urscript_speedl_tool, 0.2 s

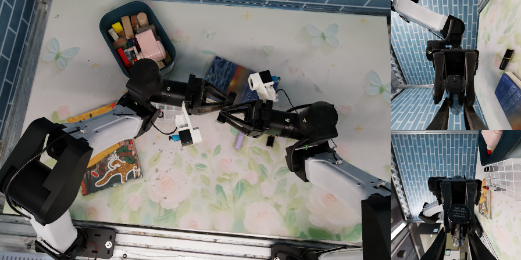R 67 563 169, -98 -1 19, 0 100 2, 30. L 70 565 197, 98 -1 -18, 1 100 1, 20. Camera 750, 0 97 23, 100 0 0

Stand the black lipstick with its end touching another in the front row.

speedl(in_tool([0.000, 0.000, 0.000, 0.01, 0.02, -0.01]), a=5) # right
rq_move(170) # right
speedl(in_tool([0.000, 0.000, 0.000, 0.00, 0.00, 0.00]), a=5) # left
rq_move(205) # left
